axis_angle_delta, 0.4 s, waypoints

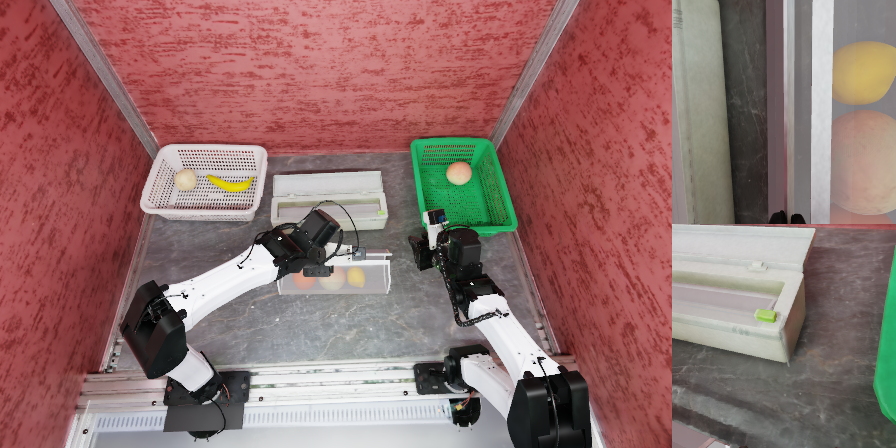R 320 -235 148, 81 31 -51, 31 -95 -9, 32. L 280 -1 151, 40 -35 -84, -90 2 -44, 1. Camera -115 -1 948, 52 -2 -85, -4 -100 0

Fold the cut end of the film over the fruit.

right position: 0.0 0.0 0.0; rotation: 0.00 0.56 -0.83 0.2; gripper: 3.2
left position: -4.1 0.2 -1.7; rotation: -0.04 -0.98 0.18 9.3; gripper: 0.0
